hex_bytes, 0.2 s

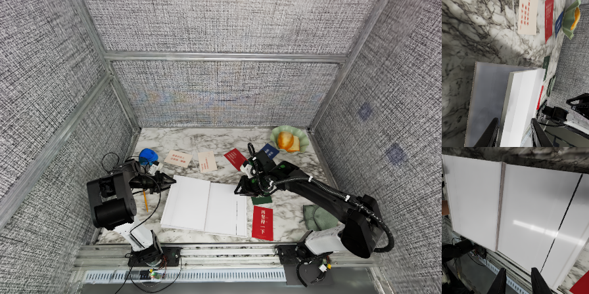R 89 719 352, -58 81 3, 81 58 10, 25. L -218 777 423, 80 55 23, 53 -84 14, 33. Camera 868, 1 77 64, 100 -2 0

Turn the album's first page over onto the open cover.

8798FE7D076A7D2799A1585D72A7267D17FC7FCA6F
